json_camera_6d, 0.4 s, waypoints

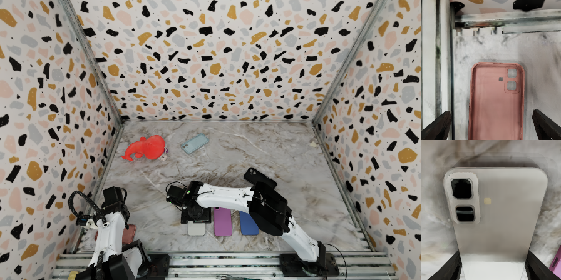R -56 332 868, -1 64 77, 100 0 1, 71. L -387 353 807, -50 56 66, 2 -76 65, 93. Camera 893, 1 -64 -77
{"right": {"position": [-0.056, 0.332, 0.868], "rotation": [-0.010, -0.772, 0.636, 1.000, -0.003, 0.013], "gripper": 0.071}, "left": {"position": [-0.387, 0.353, 0.807], "rotation": [-0.868, -0.336, -0.366, 0.019, -0.758, 0.652], "gripper": 0.093}}

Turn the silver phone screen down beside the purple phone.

{"right": {"position": [-0.054, 0.333, 0.868], "rotation": [-0.008, -0.767, 0.641, 1.000, -0.002, 0.009], "gripper": 0.060}, "left": {"position": [-0.386, 0.358, 0.819], "rotation": [-0.862, -0.375, -0.341, 0.079, -0.763, 0.642], "gripper": 0.094}}
